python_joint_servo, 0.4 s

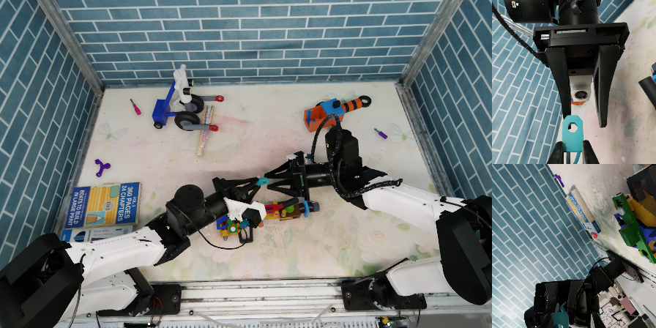R joints 25 83 38 14 -60 94, 245 -28 170, 3 97 -26, -52 -21 -83, 29. L joints -48 71 19 45 9 60, 230 11 183, 55 -83 -12, -49 -20 -85, 16. Camera -100 31 833, 51 0 -86, -2 -100 -1
right.servo_j([0.435, 1.442, 0.670, 0.237, -1.045, 1.635])
right.gripper.move(0.029)
left.servo_j([-0.833, 1.236, 0.340, 0.778, 0.153, 1.046])
left.gripper.move(0.016)

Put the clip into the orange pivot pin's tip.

right.servo_j([0.399, 1.530, 0.737, 0.260, -1.271, 1.587])
left.servo_j([-0.836, 1.237, 0.337, 0.779, 0.144, 1.046])
left.gripper.move(0.003)
